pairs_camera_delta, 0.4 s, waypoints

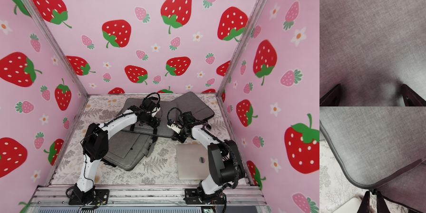R 112 193 901, -34 36 87, 59 -64 50, 13. L -45 101 949, 31 29 91, 79 45 -41, 89. Camera 879, -2 -63 -78

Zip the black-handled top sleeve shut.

R: position x=-10 y=+10 z=-7 rotation rx=+0.1 ry=+8.1 rz=+10.2 grip=-4 | L: position x=-19 y=+8 z=+10 rotation rx=-1.3 ry=-3.5 rz=+1.1 grip=+1
